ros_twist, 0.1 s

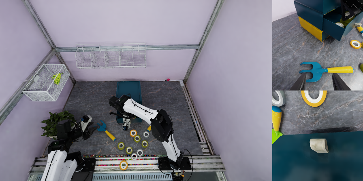R 293 -28 128, 27 -23 -94, 22 96 -17, 47. L 209 221 146, 64 -58 -50, -68 -74 0, 45. Camera -115 -65 899, 64 0 -77, -1 -100 -1

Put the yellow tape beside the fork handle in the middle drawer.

right_twist: {linear: {x: 0.000, y: 0.003, z: -0.002}, angular: {x: 0.00, y: 0.00, z: 0.00}}
right_gripper: {position: 0.002}
left_twist: {linear: {x: 0.000, y: 0.000, z: 0.000}, angular: {x: 0.00, y: 0.00, z: 0.00}}
left_gripper: {position: 0.046}
